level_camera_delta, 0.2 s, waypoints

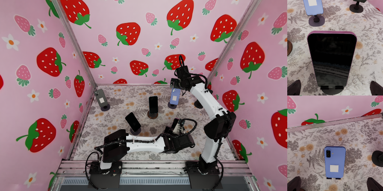R 265 607 598, 15 73 67, 98 -1 -20, 95. L 217 724 297, 37 59 71, 90 -2 -44, 95. Camera 888, 0 77 63, 100 0 0

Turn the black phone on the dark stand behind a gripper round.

R499505501499499501501 L491509499500500507501
